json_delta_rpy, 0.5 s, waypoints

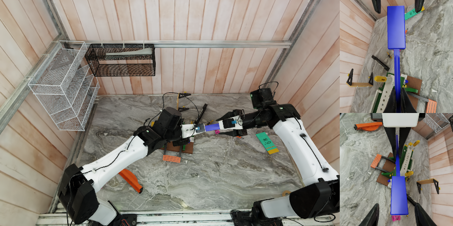R 296 -147 278, 22 75 -63, 87 15 48, 50. L 300 -28 240, 44 -68 -58, -86 -15 -48, 7. Camera -123 71 887, 63 -2 -78, -2 -100 0

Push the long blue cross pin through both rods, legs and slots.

{"right": {"position": {"x": 12.3, "y": 25.9, "z": -7.7}, "rotation": {"roll": -3.1, "pitch": -1.5, "yaw": -2.6}}, "left": {"position": {"x": -1.0, "y": 1.0, "z": -1.9}, "rotation": {"roll": 0.3, "pitch": 0.1, "yaw": 0.2}, "grip": 0.00}}
